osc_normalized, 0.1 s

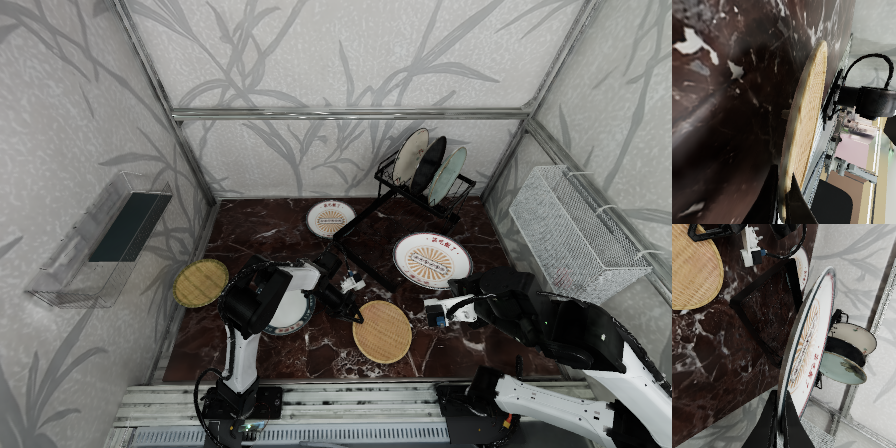R 174 -193 318, 74 26 -62, 59 20 78, 5. L 208 -7 35, -41 -75 -51, -24 -45 86, 4. Camera -120 65 883, 64 0 -77, -1 -100 0

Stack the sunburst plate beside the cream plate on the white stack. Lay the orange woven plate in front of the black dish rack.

[0.000, 0.000, 0.000, 0.000, 0.000, 0.000, 1.00, 0.000, 0.000, 0.000, 0.000, 0.000, 0.000, 1.00]
